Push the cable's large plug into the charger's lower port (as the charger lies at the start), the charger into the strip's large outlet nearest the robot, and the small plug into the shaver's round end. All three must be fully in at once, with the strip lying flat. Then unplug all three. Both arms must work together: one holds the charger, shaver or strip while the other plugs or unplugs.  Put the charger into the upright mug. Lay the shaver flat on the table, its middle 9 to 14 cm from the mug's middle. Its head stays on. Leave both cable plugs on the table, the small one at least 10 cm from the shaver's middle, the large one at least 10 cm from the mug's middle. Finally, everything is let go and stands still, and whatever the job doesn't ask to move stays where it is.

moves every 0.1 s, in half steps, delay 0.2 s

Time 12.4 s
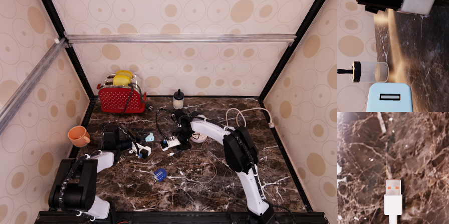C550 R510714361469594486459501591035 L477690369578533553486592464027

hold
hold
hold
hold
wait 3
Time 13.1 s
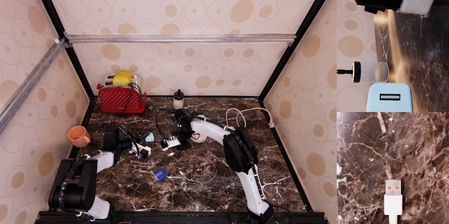C550 R510714361469594486459501591035 L477690369578533553485592464027

R494506497
R489512494
R483518492
R483522492
R485520492
R489520494
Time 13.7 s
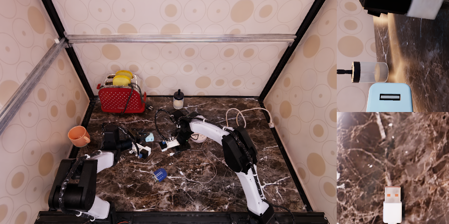C550 R508715361469594486458500591035 L477690369578533553485592464027

R493520495
R495520493
R497520494
R499518492
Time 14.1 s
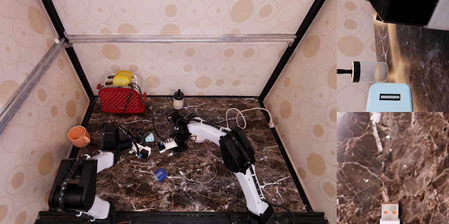C550 R506717361468594486459499591035 L477690369578533553485592464027

R503518492
R505516491
R505514491
R507514491
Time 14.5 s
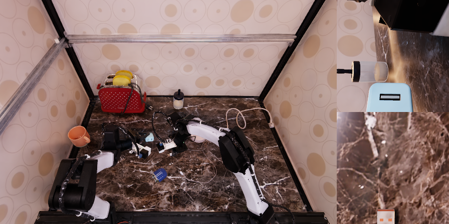C550 R505718361468594487459499591035 L477690369578533553485592464027

R507512491
R505510493
R503504496
hold
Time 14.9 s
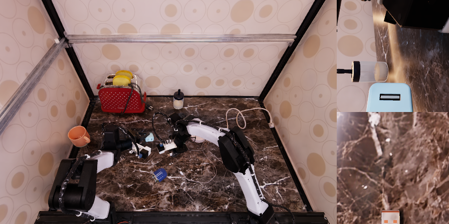C550 R506719360468594486459500591035 L477690369578533553485592464027

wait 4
R500506500
R500512500
R500512500
R500508502
R500506502500502500465
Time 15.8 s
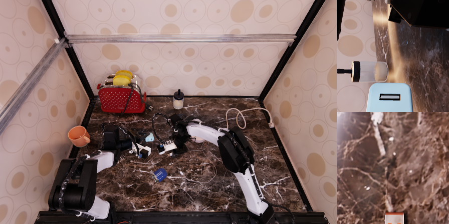C550 R506720359469594485459501591035 L477690369578533553485592464027

R500506500500502500465
R500506500500500498487
R502506500500500498488
R502506500500500498488
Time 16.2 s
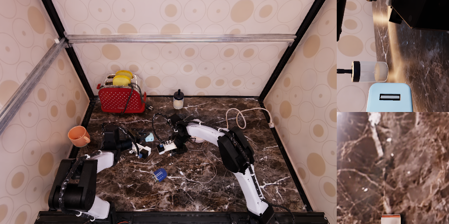C550 R506720360468594486460500592013 L477690369578533553485592464027

R502506500
R502496500
R502484500
R502464498498502500490 L502500500
R502444498496506501490 L506500501
R504432497485514506490 L514502500501500496490
R506426497478522511490 L520502501
R507428493470530516490 L526502500501500494490
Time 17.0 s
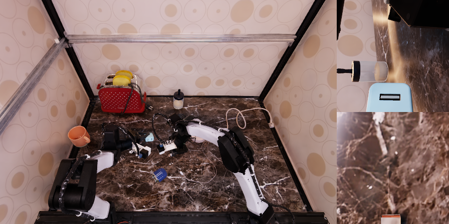C550 R506719359470594484462503592013 L477690369578533553485592464027

R512430489463536519490 L527508498499500494490
R509428491461540523490 L527514498499498494490
R506424489460540525490 L527520498497498494490
R504422486458540527490 L527520498497498494490
